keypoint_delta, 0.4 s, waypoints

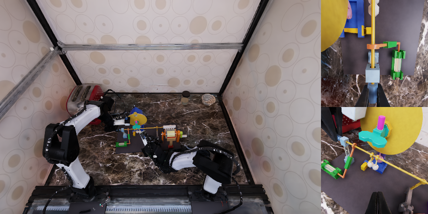R -84 774 389, -45 39 80, 83 -15 54, 0. L -265 777 457, 24 97 2, 8 1 -100, 13. Camera 885, 0 77 64, 100 0 0

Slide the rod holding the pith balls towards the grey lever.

R375559516587440554594446535 L500500500499500512501500487
